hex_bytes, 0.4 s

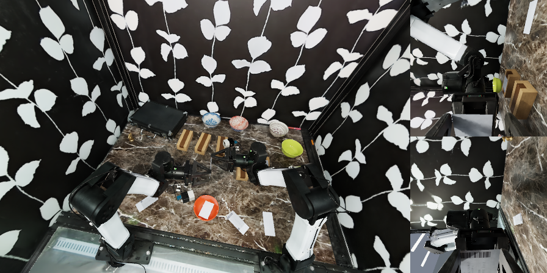R 56 625 397, -100 1 7, 1 100 -3, 40. L 28 627 319, 100 1 -8, -1 100 -2, 59. Camera 797, 2 77 64, 100 -3 0

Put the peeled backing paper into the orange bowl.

800800800800800800B2B80780080380080080057C
